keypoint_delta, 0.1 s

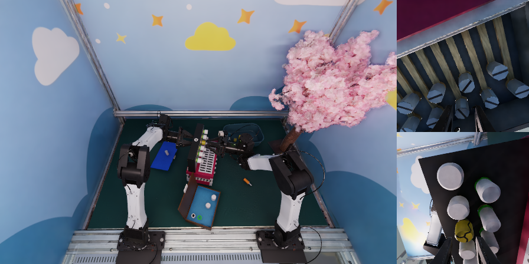R 57 707 523, -97 1 22, -3 99 -16, 30. L -12 705 541, 98 15 -9, 14 -35 93, 28. Camera 903, 1 76 65, 100 -1 0

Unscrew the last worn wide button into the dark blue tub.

R495501506500497498499506495 L504499497501498502499502494
